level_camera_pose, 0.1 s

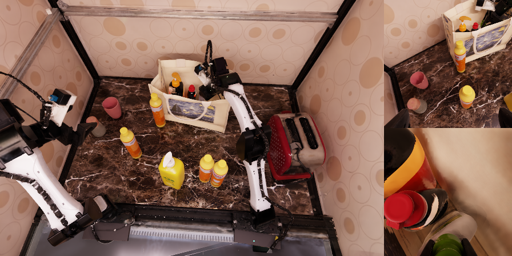R 55 795 652, -38 81 45, 75 -1 66, 29. L -337 552 356, 40 53 75, 82 15 -55, 95. Camera 977, 0 87 50, 100 0 0
R514699413462581545575499566029 L416638339540553575582515445095

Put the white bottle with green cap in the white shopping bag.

R514699412462582543576501566000
